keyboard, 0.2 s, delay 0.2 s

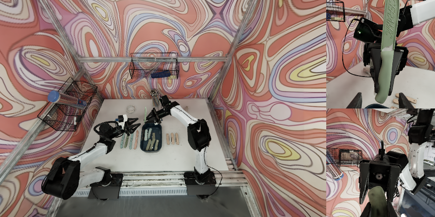R -119 641 422, -91 20 -38, 40 13 -91, 18. L -168 623 403, 89 -9 44, 44 0 -90, 42. Camera 896, -1 77 64, 100 1 0

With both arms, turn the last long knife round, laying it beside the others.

R> f1 x18 L> f1
